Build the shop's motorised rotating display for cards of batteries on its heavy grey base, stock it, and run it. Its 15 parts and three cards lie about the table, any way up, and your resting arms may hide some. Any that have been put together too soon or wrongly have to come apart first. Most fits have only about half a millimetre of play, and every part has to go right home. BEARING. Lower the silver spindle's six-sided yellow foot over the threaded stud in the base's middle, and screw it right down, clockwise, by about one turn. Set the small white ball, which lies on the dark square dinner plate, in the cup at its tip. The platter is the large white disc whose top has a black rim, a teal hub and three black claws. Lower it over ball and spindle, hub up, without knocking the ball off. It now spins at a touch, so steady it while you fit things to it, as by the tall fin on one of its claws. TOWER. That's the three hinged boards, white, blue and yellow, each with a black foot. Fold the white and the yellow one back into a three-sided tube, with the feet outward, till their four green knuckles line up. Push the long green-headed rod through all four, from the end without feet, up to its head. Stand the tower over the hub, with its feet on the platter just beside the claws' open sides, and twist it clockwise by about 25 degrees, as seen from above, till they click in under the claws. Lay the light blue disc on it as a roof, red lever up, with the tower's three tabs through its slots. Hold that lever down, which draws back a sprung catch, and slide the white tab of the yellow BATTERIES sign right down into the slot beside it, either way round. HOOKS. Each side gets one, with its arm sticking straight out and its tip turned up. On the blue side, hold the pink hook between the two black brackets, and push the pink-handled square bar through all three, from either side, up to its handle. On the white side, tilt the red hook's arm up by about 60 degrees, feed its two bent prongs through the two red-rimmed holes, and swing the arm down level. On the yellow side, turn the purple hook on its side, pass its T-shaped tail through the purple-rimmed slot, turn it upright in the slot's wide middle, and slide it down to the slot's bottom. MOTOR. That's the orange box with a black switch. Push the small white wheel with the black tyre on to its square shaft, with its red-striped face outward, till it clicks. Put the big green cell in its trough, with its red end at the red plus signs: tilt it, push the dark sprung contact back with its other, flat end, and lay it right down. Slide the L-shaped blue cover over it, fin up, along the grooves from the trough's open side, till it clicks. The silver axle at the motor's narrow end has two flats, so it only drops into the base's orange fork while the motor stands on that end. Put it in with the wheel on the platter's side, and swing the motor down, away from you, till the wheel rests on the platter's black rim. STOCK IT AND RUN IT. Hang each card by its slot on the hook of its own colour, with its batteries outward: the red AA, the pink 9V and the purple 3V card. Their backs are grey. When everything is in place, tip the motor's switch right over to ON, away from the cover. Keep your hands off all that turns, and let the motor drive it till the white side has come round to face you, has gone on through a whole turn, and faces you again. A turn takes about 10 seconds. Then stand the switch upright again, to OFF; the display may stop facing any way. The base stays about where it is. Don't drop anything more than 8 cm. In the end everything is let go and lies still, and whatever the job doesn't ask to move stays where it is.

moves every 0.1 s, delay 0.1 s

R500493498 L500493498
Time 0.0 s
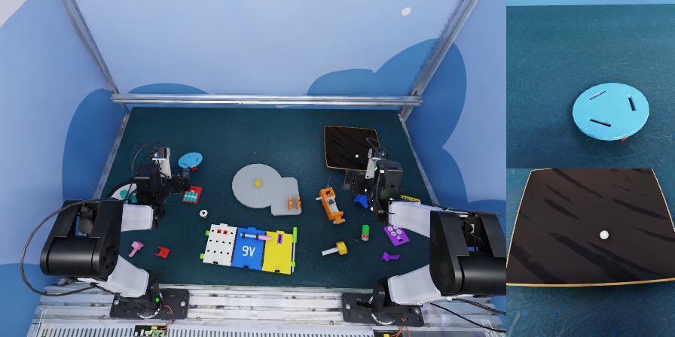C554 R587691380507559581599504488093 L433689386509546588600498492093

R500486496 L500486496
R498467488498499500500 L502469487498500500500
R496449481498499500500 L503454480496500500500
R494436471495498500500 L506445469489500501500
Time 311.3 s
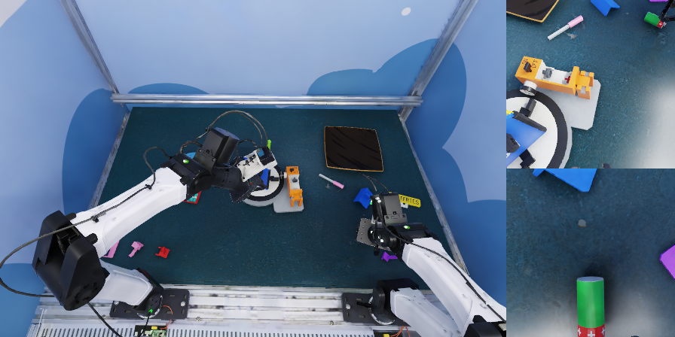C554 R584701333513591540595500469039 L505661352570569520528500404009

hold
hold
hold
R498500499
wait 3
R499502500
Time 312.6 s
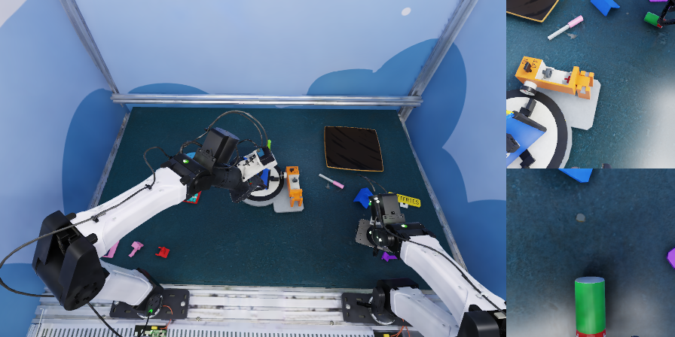C554 R584704333512592537595500469039 L505661352570569520528500404009

R501506509504500499500
R501506508503500499500
R501508507
R502506506
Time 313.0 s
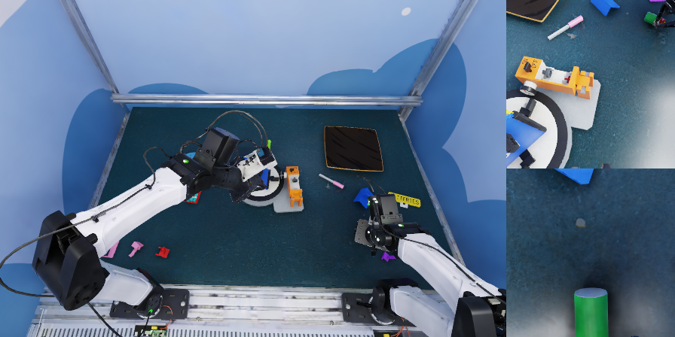C554 R585706334512592537595500468039 L505661352570569520528500404009

R502505506
R502504505
R502503504
R502502503
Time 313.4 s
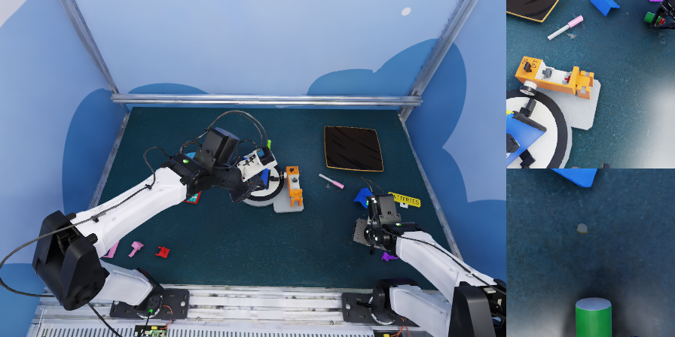C554 R585708336512592538595500468039 L505661352570569520528500404009

R502501502
R502501501
R502501501
hold
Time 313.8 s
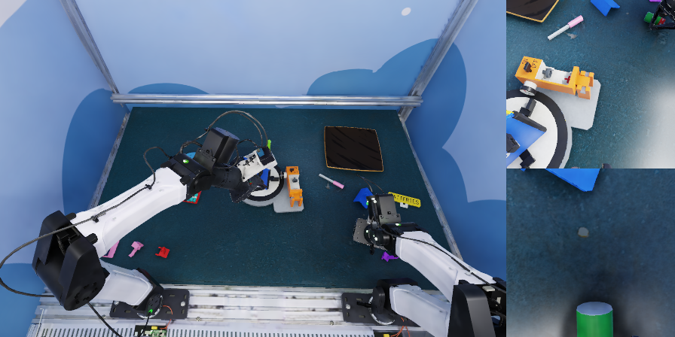C554 R585708336512591539595500469039 L505661352570569520528500404009

hold
R501501500501500499490
R502501500501500499490
R502500500501500499475
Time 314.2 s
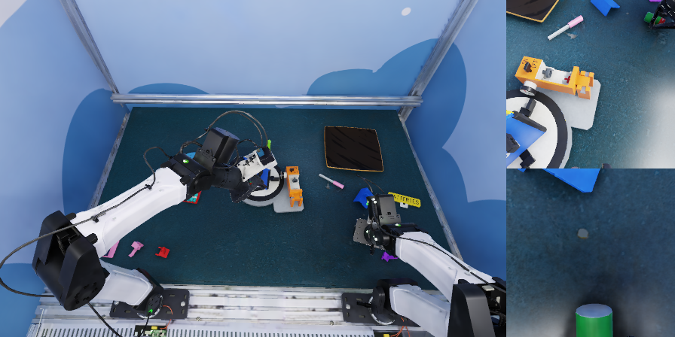C554 R585709336512591539595501469032 L505661352570569520528500404009

R501499501501500500480
R501498502501500500490
R501498502501500500491
R500498501501500500491
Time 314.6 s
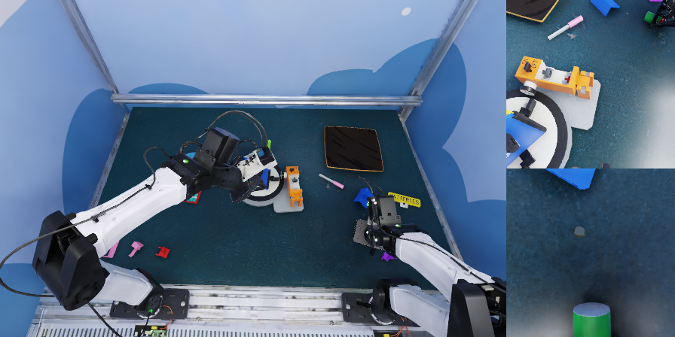C554 R585709336513591539595500469020 L505661352570569520528500404009

R500498501
hold
hold
hold
